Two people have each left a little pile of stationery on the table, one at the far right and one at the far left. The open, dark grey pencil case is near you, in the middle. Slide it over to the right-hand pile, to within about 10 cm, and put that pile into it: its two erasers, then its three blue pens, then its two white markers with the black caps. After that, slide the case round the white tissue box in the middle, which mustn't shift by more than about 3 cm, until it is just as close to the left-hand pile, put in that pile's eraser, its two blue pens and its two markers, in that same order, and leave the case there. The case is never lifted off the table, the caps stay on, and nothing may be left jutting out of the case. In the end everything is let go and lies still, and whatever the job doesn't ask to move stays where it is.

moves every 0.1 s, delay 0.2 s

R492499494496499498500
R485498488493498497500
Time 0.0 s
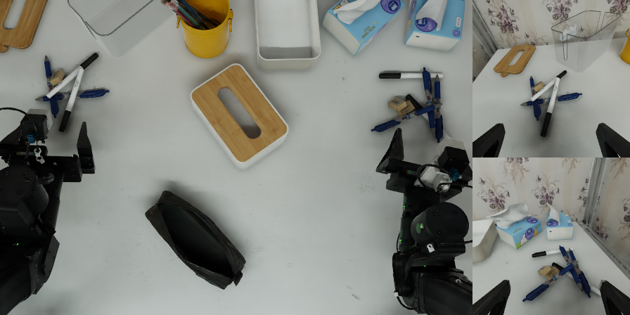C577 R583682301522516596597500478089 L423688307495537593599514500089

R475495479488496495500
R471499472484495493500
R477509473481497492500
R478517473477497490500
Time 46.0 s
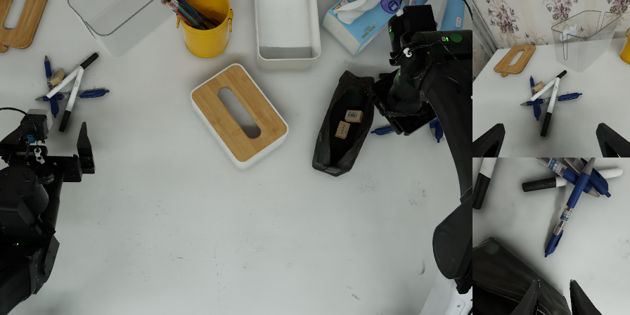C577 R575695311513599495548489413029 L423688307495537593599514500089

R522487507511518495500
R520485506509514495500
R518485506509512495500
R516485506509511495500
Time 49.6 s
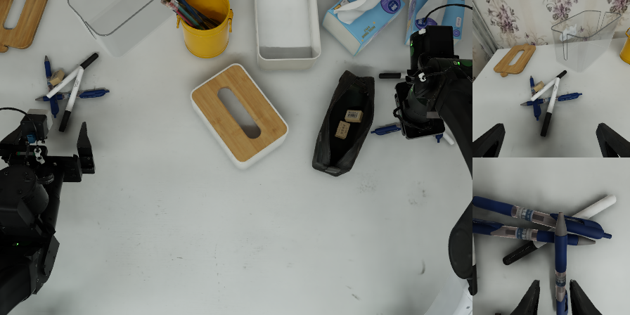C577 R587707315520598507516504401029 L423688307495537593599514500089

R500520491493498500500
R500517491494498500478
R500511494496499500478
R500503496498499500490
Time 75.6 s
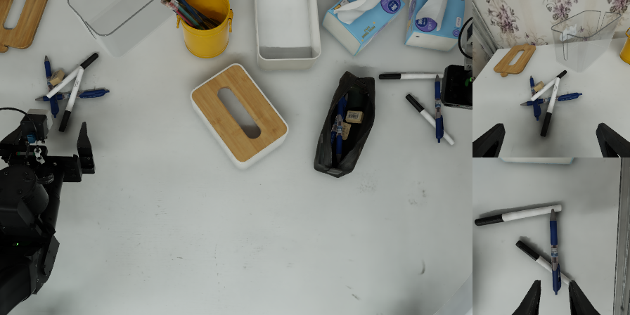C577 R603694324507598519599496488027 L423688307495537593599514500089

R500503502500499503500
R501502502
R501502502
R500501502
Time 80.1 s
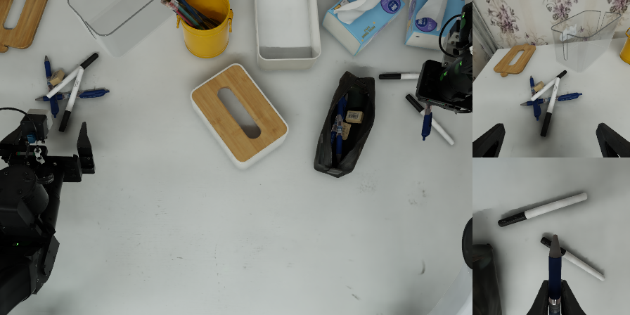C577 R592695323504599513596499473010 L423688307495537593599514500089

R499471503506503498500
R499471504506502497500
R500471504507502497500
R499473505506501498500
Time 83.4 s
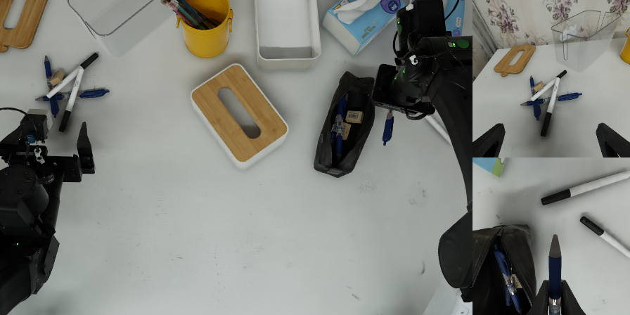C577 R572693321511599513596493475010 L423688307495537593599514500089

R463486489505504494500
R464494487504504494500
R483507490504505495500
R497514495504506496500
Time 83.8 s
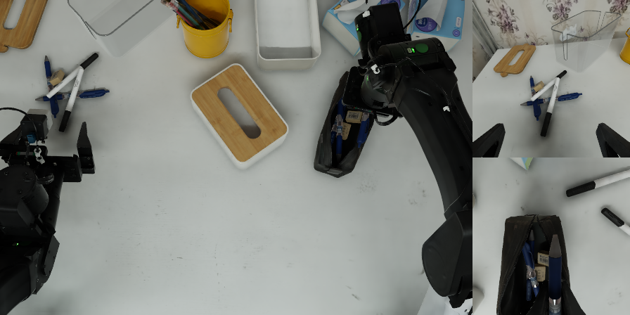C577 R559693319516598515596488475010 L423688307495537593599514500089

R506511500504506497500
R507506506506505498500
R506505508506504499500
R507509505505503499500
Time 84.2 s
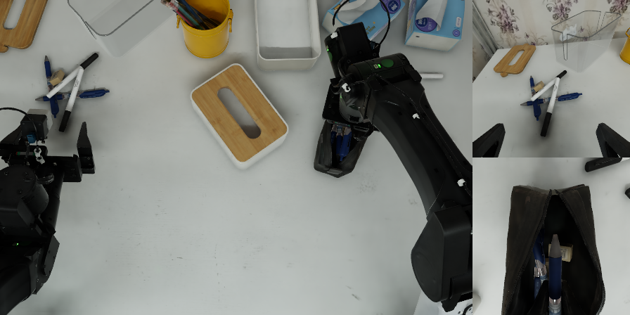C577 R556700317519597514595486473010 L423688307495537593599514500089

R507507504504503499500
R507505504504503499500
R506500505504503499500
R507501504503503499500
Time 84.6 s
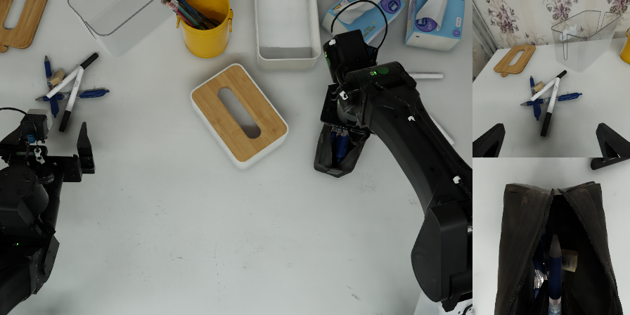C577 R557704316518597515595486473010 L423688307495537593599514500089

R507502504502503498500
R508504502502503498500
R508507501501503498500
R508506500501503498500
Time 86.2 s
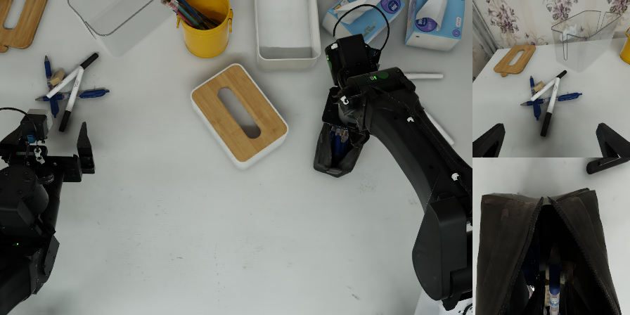C577 R559707318520596518594485470018 L423688307495537593599514500089

hold
R498486499
R496473499
R496451498
R495432497501498501500
R509438496498490501500
R522451494495482501500
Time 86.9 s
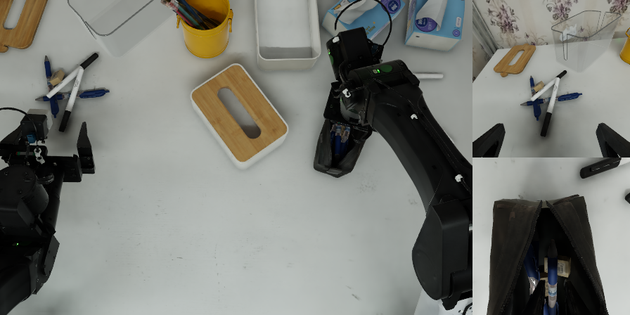C577 R558699318521596516594485470018 L423688307495537593599514500089

R533469492492475501510
R537481494490472502510
R533484498492469503505
R527485502493467504500
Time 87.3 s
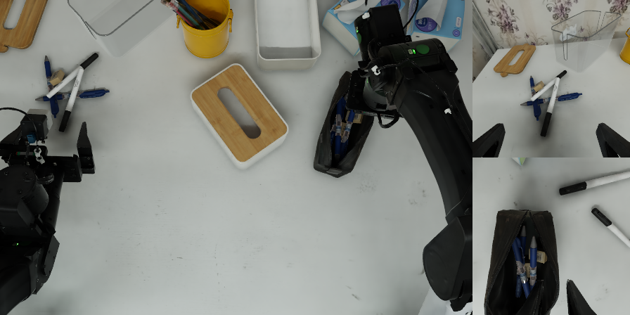C577 R569690318520597511597482485028 L423688307495537593599514500089

R525490503493465505500
R525495503493465506500
R525503502492465506500
R525508501491465506500
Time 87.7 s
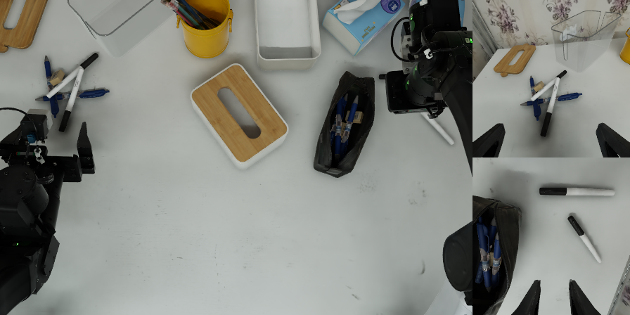C577 R581687319515598509598484512028 L423688307495537593599514500089

R520509502492467506500
R515507503494470507500
R510505502496473507500
R502502501498480506500
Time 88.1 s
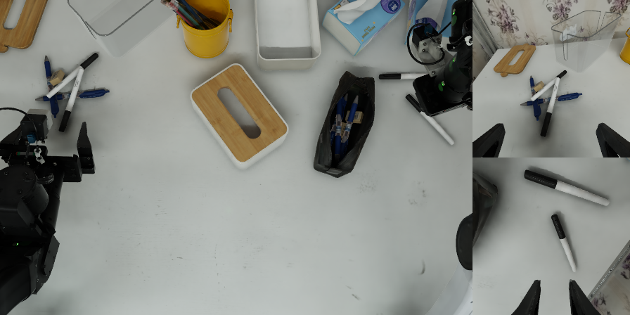C577 R592691320511599503592489539028 L423688307495537593599514500089

R500501501498483506500
R498501501499485506500
R499502502499487506500
R500503501499488506500
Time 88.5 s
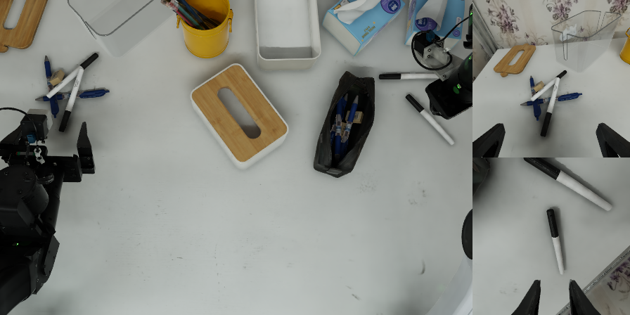C577 R596693320508600502584492553028 L423688307495537593599514500089

R500502502499489506500
R499502502499490506500
R498502502499490506500
R497501501499492506500
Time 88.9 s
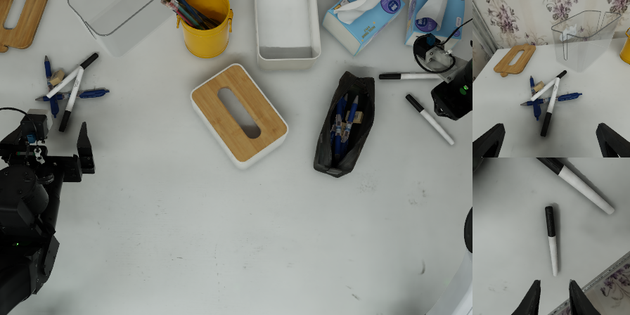C577 R599695320507600500580495560028 L423688307495537593599514500089

R494499500500493506500
R492498500500495505500
R491497500500496505500
R491497500500497505500
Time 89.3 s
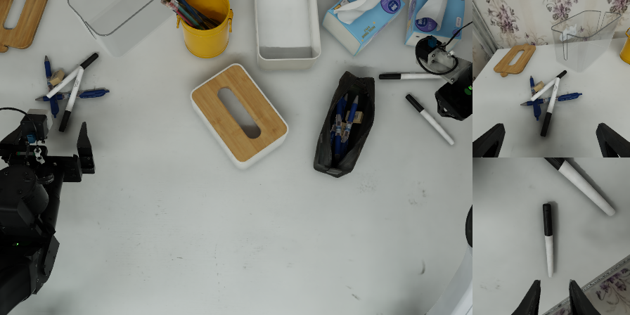C577 R600696320506600499577496563028 L423688307495537593599514500089

R491497500501497505500
R492497501501498504500
R494498500500498503500
R496498500
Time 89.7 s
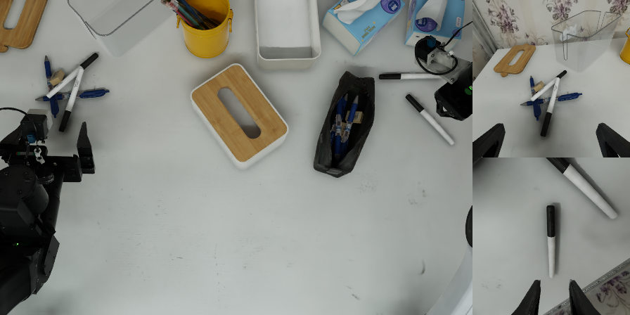C577 R599696320503600500576498565028 L423688307495537593599514500089

R498498500
hold
hold
hold
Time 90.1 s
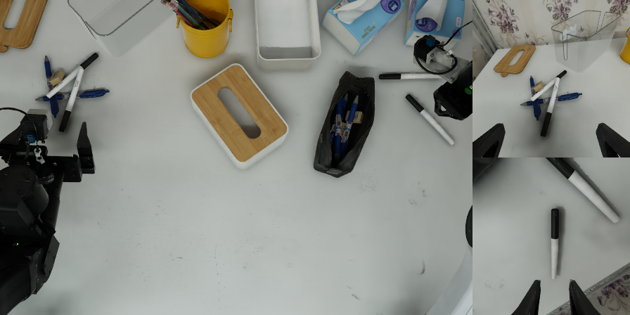C577 R598695320501600500576499565028 L423688307495537593599514500089

R500512501
R500524502501501500500
R500538503
R500546504503501499500
R501540507504501499500
R501535507503502499500
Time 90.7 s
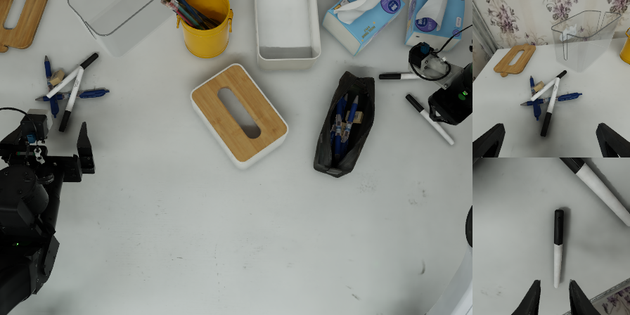C577 R597703319501600498576501566028 L423688307495537593599514500089

R501525508502502499500
R501522504500501500500
R500517500
R500513498
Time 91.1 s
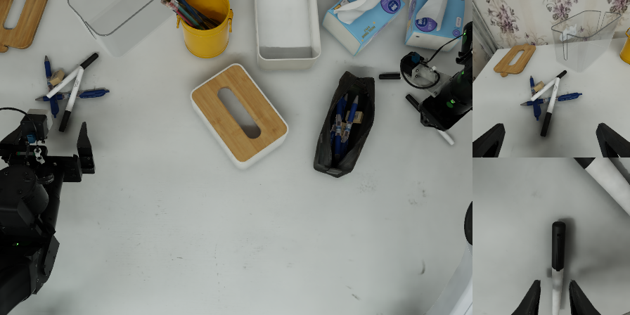C577 R598711320501600500576500566028 L423688307495537593599514500089

R499508498
R499507498
R499507497
R499507497
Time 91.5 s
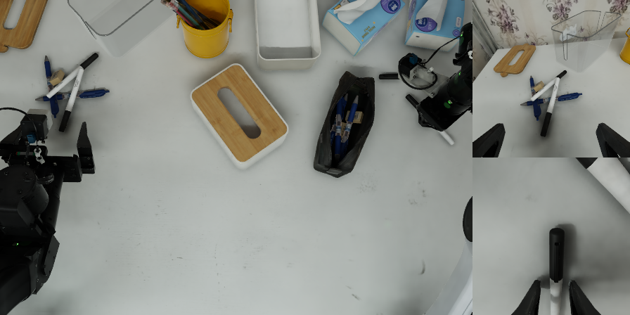C577 R598713321501600499576500566028 L423688307495537593599514500089

R500506497499501500479
R500506497499501500479
R499506496499501500490
R500506496
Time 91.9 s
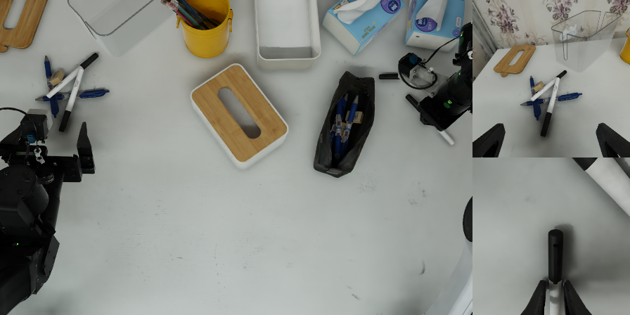C577 R598713321501600500576499566010 L423688307495537593599514500089

R500506496
R500506496
R500496496
R500486497
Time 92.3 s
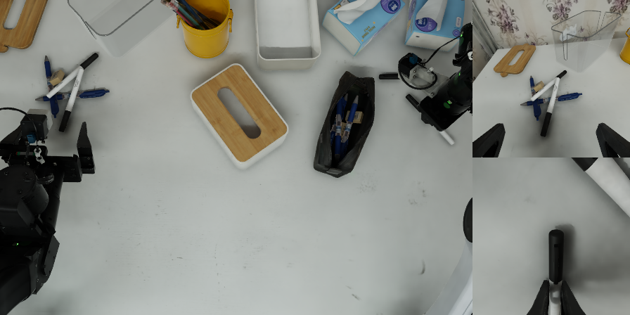C577 R598713321501600500576499565010 L423688307495537593599514500089

R495467496500505500500
R490448496502509500500
R482437499505515500500
R474430499508519500500
R473434499509520500500
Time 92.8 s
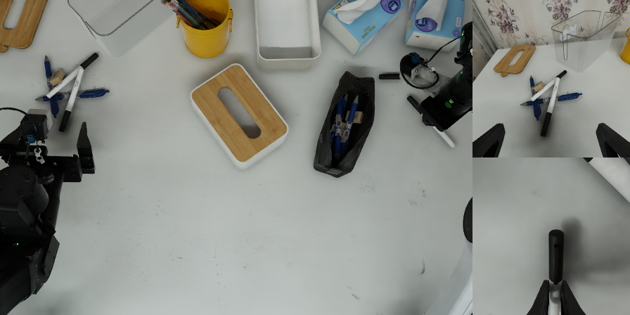C577 R596708319500600497580502560010 L423688307495537593599514500089

R475442498508519500500
R484456499506516500500
R489465499505513500500
R494471500505509500500
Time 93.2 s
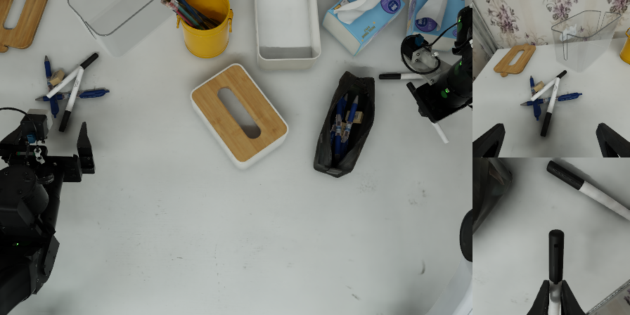C577 R589695319501600502589499546010 L423688307495537593599514500089

R496473501505505500500
R497473503506503500500
R498473504506501499500
R498473504507501499500
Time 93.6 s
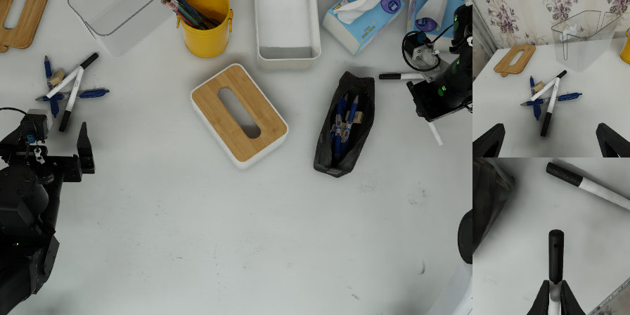C577 R588695318500600500592500540010 L423688307495537593599514500089

R498474505507500499500
R498477504506500499500
R499485503504500499500
R500495501
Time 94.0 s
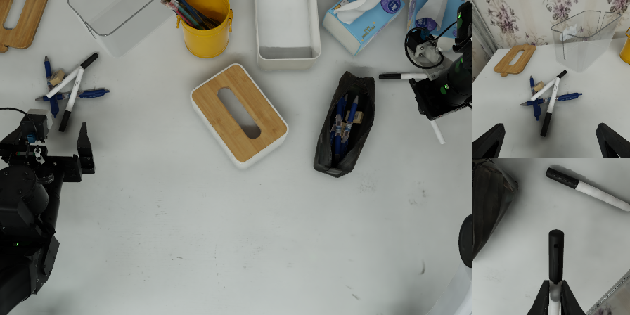C577 R587689319501600505592498540010 L423688307495537593599514500089

R501503499
R501505499
R501505499
R501504500
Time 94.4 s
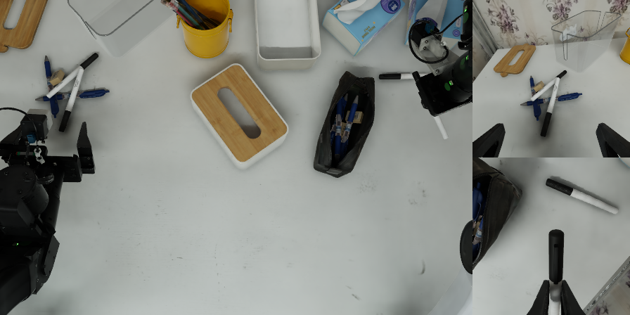C577 R587687319501600507592497540010 L423688307495537593599514500089

R501504500
R501504500
R501504500
R501504500
R501504500
R500504500
R500504500
R500504500
R500504500
R500504500
R500503500
R500502500
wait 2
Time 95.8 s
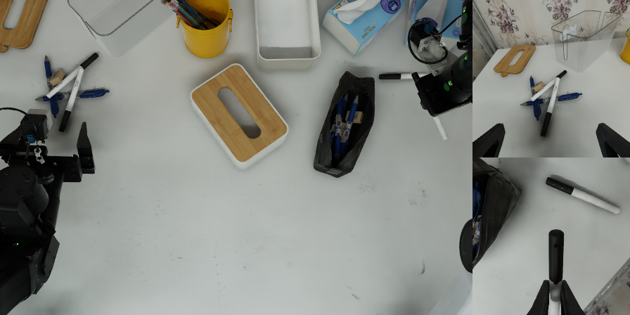C577 R587688319501600506592497540010 L423688307495537593599514500089

hold
R494500499500504501500
R488500498500508502500
R476500496499515503500
R468498495499520505500
R463496495500524505500
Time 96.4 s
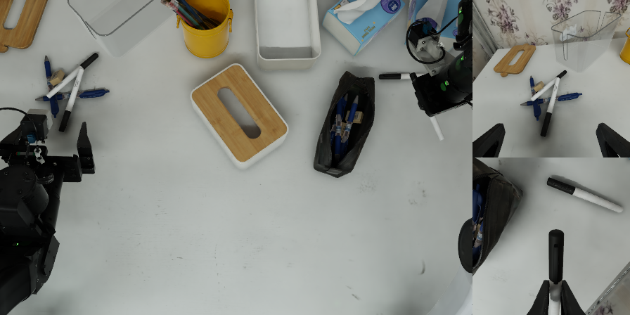C577 R584689319501600505594498534010 L423688307495537593599514500089

R462494494500527506500
R462491494500529507500
R462488495501530508500
R462487495501531508500
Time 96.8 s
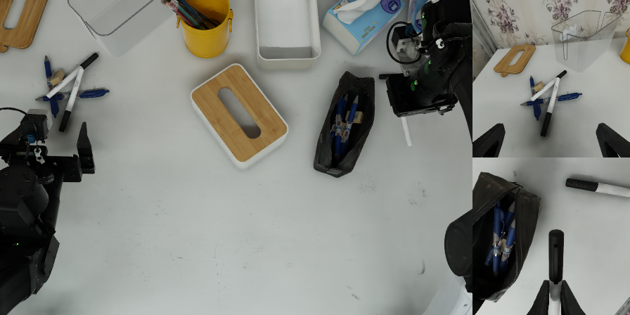C577 R573691317499600502599501514010 L423688307495537593599514500089

R461486494500531508500
R463490496501528507500
R466495496501526507500
R476508498501520506500
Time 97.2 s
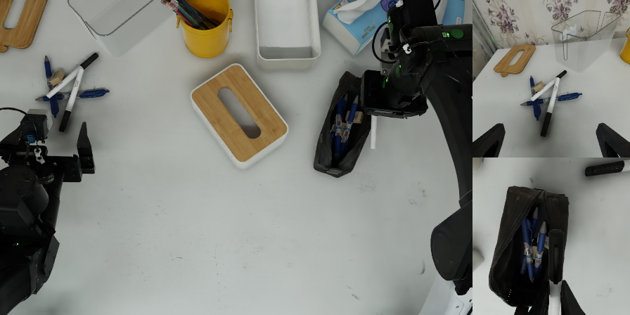C577 R561691316495600501599505487010 L423688307495537593599514500089

R485515500502514505500
R492510504503509504500
R494508507505506503500
R494506509505503503500
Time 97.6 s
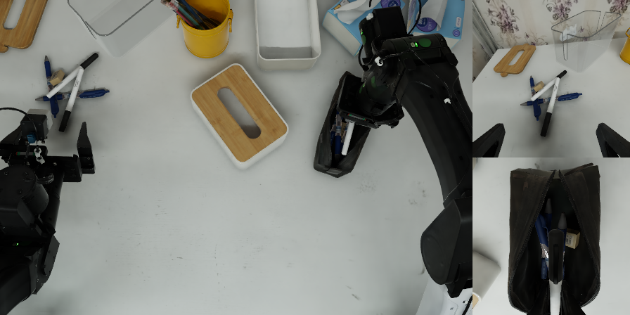C577 R556698313493600498596506471010 L423688307495537593599514500089

R495509506504502502500
R495507505503501502500
R496507504503500502500
R496504503
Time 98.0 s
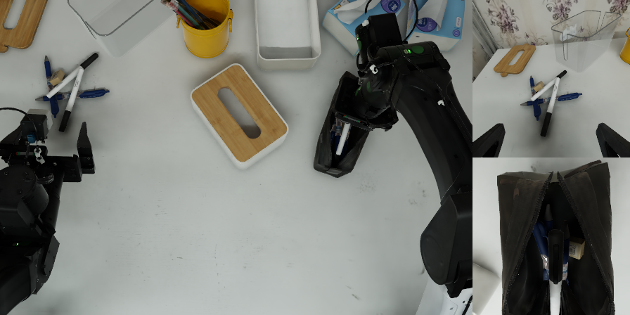C577 R555702315493600502595507469010 L423688307495537593599514500089

R497505502
R496505502
R496507501
R496508501
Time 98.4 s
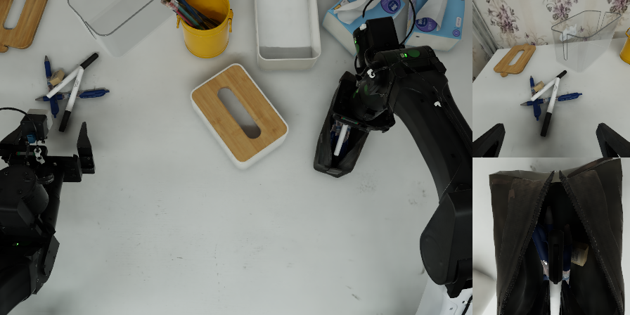C577 R555704315493600502595508469010 L423688307495537593599514500089

R497505501
R498503501
R498502501
R498501500
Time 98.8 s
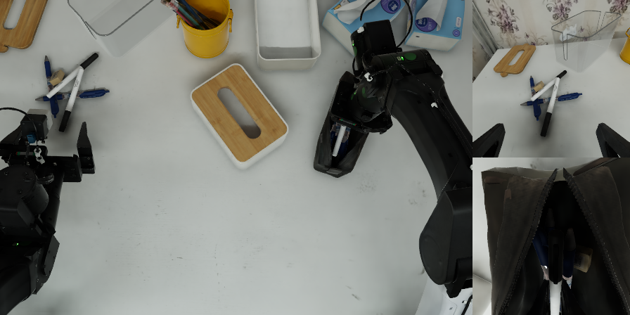C577 R554705315492600503595508469010 L423688307495537593599514500089

R498501500499500501509
R498501499499500501509
R499501500499500501507
hold
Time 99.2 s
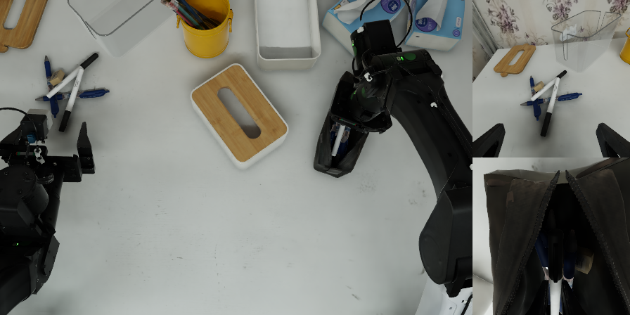C577 R554706315492600503595508469018 L423688307495537593599514500089

R499498501
R499498502
R500498502
R500498502
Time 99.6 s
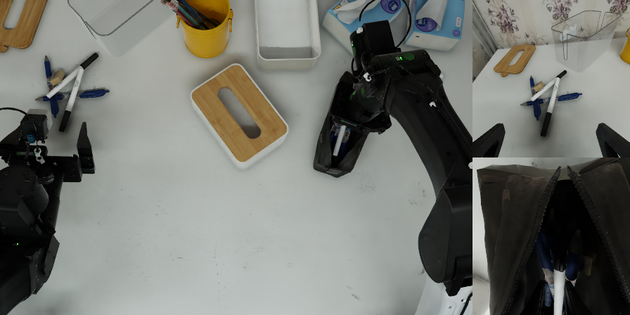C577 R554706315491600502595509469018 L423688307495537593599514500089

R500498502
R500498502
R500498502
R500499502
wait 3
R502489499
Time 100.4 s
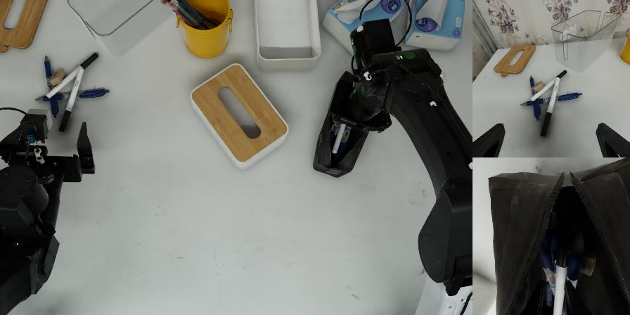C577 R554705316491600503595510469018 L423688307495537593599514500089

R503478498
R507458498500502500500
R511443496500504500500
R518448499500511499500
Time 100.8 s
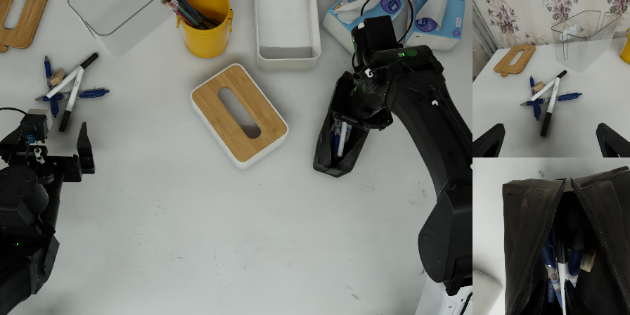C577 R553701317491600504595510469018 L423688307495537593599514500089

R527459502500518499500
R532476503499523499510
R533486505499526499510
R531493509500527499505
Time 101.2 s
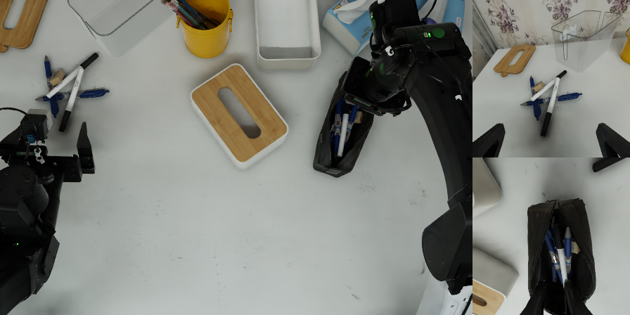C577 R558689320490599507590512458023 L423688307495537593599514500089

R530497511501527499500
R530501514501527499500
R531502515501528498500
R532503517502528499500
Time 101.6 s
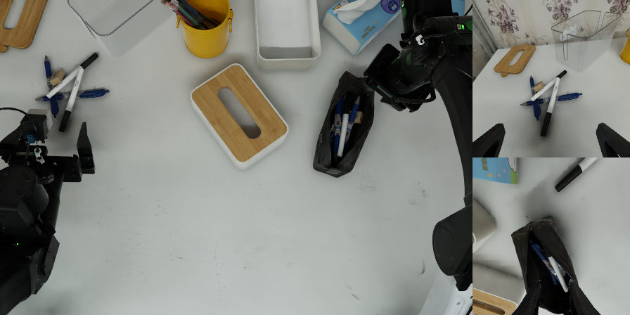C577 R567687322491599510576513436028 L423688307495537593599514500089

R532503517502528499500
R531504517503528499500
R531505519504528499500
R530507518504528499500
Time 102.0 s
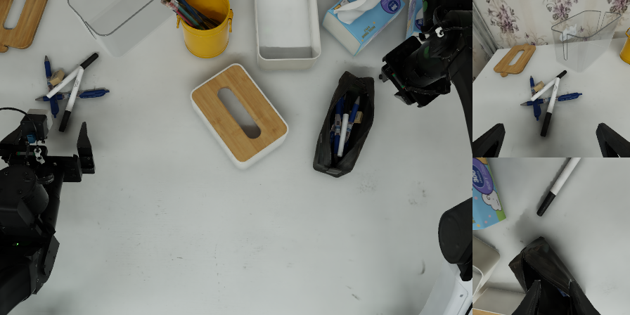C577 R575688327493599513556515419028 L423688307495537593599514500089

R530507519504528500500
R523505515504521499500
R522505513504519499500
R520505512504517499500
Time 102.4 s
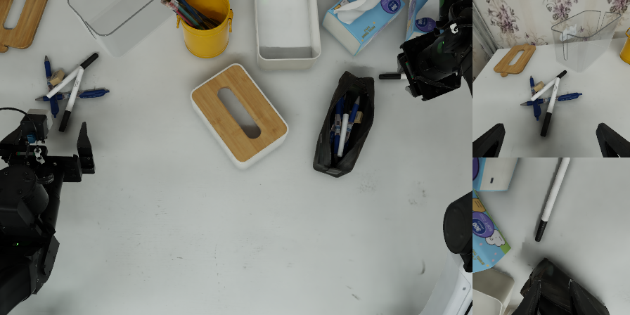C577 R581691331495599516534517408028 L423688307495537593599514500089

R520507511503517499500
R518507508502513498500
R517507507501512498500
R515505507502510498500
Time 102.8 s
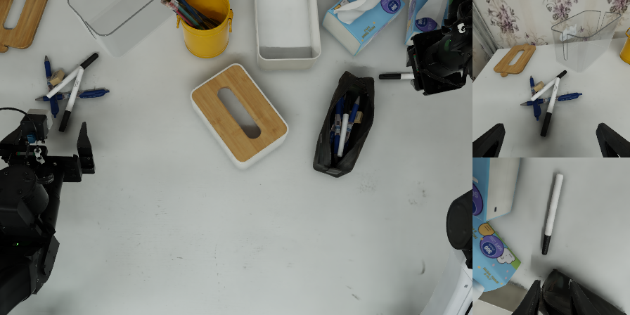C577 R585693333496598520520520404028 L423688307495537593599514500089

R516505507502511498500
R517504507502511498500
R515504505502509498500
R515504505501508497500
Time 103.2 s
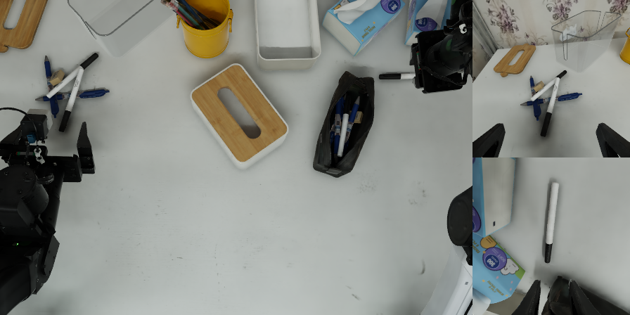C577 R586694334496598521512521403028 L423688307495537593599514500089

R514504505502507497500
R513504503501506497500
R512503502501505497500
R511503500500503497500
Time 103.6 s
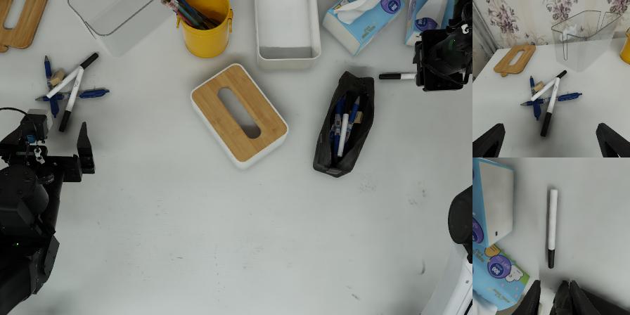C577 R588695336497597523507523403028 L423688307495537593599514500089

R510503500500503497500
R510503499499502497500
R510503499499502497500
R509503499499502497500
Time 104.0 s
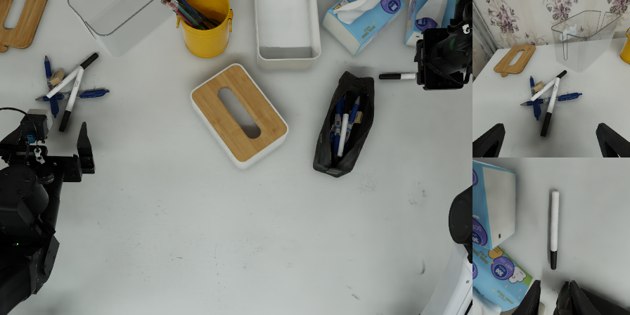C577 R588695336497597523505523403028 L423688307495537593599514500089

R506502499
R502501500
hold
hold
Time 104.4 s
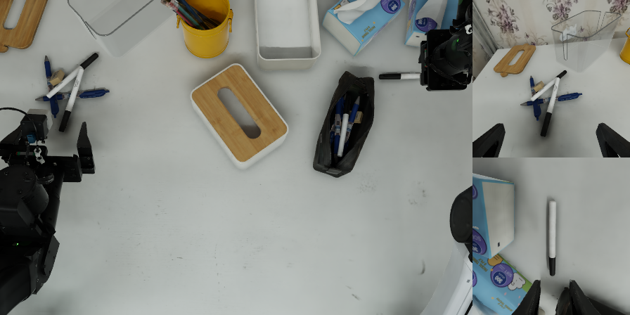C577 R591695336500597522504522403028 L423688307495537593599514500089

hold
hold
R498511504498500500500
R498522508497500501500
R498534513497500501500
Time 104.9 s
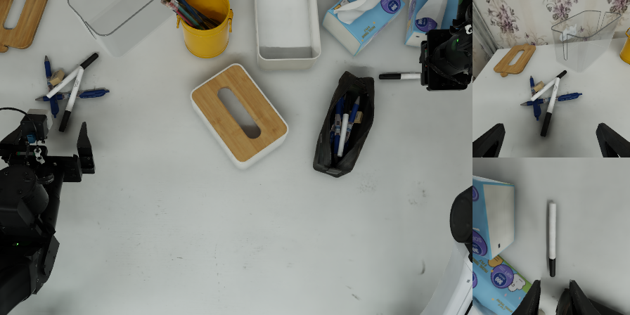C577 R591696336501598522504522403028 L423688307495537593599514500089

R498539513
R498532511499500501500
R498523510500500500500
R497514507500500500500
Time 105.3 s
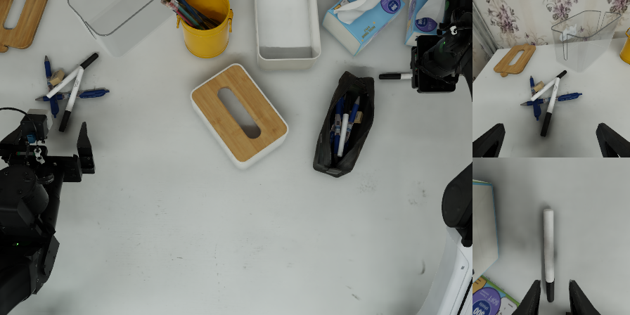C577 R591710338500599516503516401028 L423688307495537593599514500089

R497509505500499500500
R497508502
R497508500
R497508500
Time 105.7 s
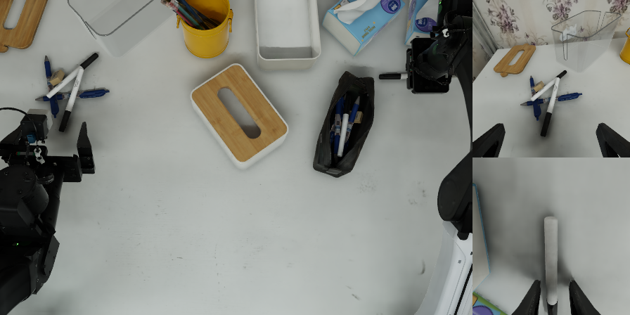C577 R591712340500599517503517401028 L423688307495537593599514500089

R497508499
R497508498
R497508497
R497508497498499501479
